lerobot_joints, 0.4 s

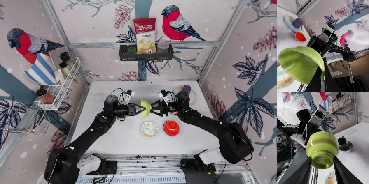R joints 23 84 46 30 -66 21, 269 -21 261, -2 100 -6, 87 -1 -49, 51. L joints -25 68 46 11 55 -52, 243 35 301, 14 -98 -12, -47 -18 86, 5. Camera -120 65 881, 65 -1 -76, -2 -100 -1
{"right_j1.pos": 23.4, "right_j2.pos": 84.1, "right_j3.pos": 45.7, "right_j4.pos": 29.6, "right_j5.pos": -65.6, "right_j6.pos": 20.8, "right_grip.pos": 58, "left_j1.pos": -24.9, "left_j2.pos": 67.8, "left_j3.pos": 45.9, "left_j4.pos": 10.9, "left_j5.pos": 55.2, "left_j6.pos": -51.5, "left_grip.pos": 5}

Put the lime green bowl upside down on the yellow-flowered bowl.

{"right_j1.pos": 23.4, "right_j2.pos": 84.2, "right_j3.pos": 45.7, "right_j4.pos": 29.6, "right_j5.pos": -65.5, "right_j6.pos": 20.8, "right_grip.pos": 50, "left_j1.pos": -24.9, "left_j2.pos": 67.7, "left_j3.pos": 45.8, "left_j4.pos": 11.1, "left_j5.pos": 55.2, "left_j6.pos": -51.5, "left_grip.pos": 36}
